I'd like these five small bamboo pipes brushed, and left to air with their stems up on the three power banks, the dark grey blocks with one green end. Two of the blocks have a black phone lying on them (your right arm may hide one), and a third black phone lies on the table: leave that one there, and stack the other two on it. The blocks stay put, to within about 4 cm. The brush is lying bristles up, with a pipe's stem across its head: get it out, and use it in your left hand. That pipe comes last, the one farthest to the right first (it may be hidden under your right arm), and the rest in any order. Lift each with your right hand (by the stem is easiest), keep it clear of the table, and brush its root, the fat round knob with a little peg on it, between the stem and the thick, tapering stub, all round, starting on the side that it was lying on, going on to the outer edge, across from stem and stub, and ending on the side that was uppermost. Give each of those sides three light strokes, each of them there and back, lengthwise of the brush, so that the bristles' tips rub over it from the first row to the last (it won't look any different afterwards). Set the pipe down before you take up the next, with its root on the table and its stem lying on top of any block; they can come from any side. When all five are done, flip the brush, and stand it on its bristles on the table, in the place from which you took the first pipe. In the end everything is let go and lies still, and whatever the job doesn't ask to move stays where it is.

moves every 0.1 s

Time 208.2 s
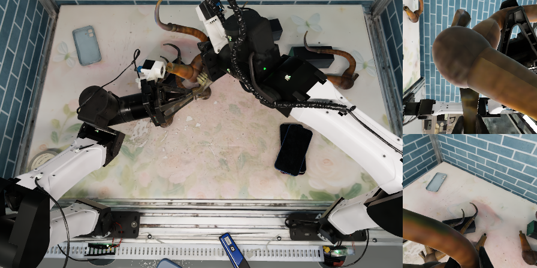C571 R495636350448550569580502559020 L489644322598493519490401510014

R522500517500507500490 L499501503
R533500526500510500490 L499501503
R534500526500510500490 L499501503
R529500521500508500490 L499501502
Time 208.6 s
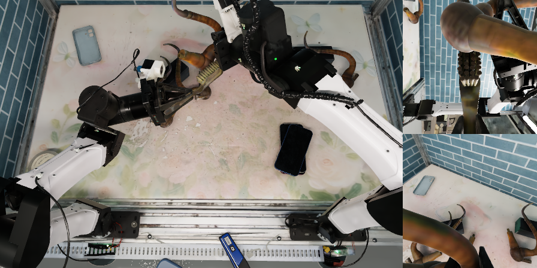C571 R504636357454550573585502552020 L489644323598492520490401510014

R510500505500503500490
R495501494500498500490
R480501482500494500490
R469501474500491500490
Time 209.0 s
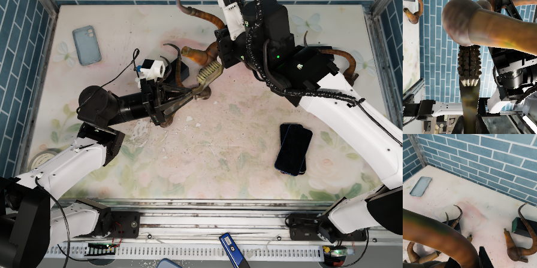C571 R503636356454550573585502552020 L489644323598492520490401510014

R468501472500491500490
R474501475500492500490
R493501491499498500490
R507502503499502499490
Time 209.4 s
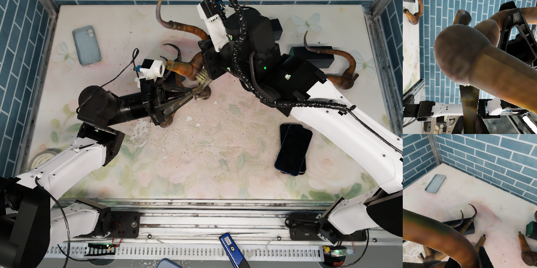C571 R495635351448549570581502559020 L489644323598492521490401510014

R522502515499506499490
R532502523499509499490
R536501525499510499490
R531501520500509499490
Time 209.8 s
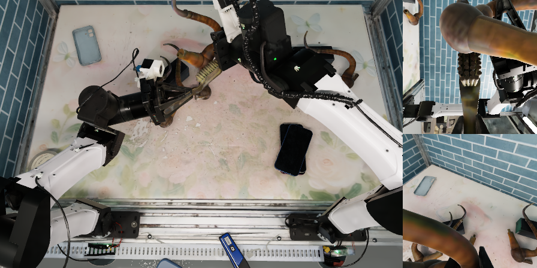C571 R503636357454550573585503552020 L489644323597492521490401510014

R511501505500503499490
R496500494500499499490 L500501500
R482500482500495499490
R471500474500491499490
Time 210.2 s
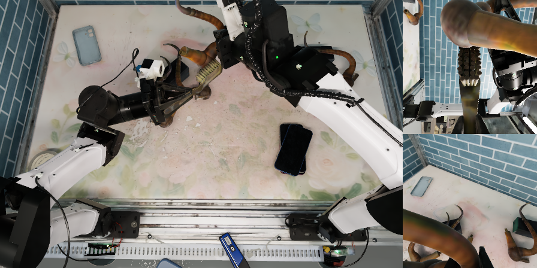C571 R503636356453550573585502553020 L489644323597492521490401510014

R469500472500491500490
R475500476500492500490 L499501500
R494500492500498500490
R508500504500502500490
